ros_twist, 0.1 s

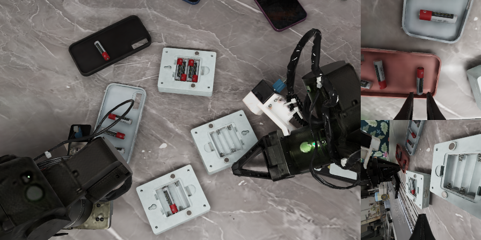R 176 -59 72, -14 83 -53, 25 -49 -83, 0. L 126 179 37, 17 -3 -98, -3 -100 2, 20. Camera 11 13 723, 35 3 -94, 1 -100 -3

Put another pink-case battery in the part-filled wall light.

right_twist: {linear: {x: 0.000, y: 0.000, z: 0.000}, angular: {x: 0.00, y: 0.00, z: 0.00}}
right_gripper: {position: 0.000}
left_twist: {linear: {x: -0.001, y: 0.007, z: -0.024}, angular: {x: 0.01, y: 0.04, z: -0.03}}
left_gripper: {position: 0.021}
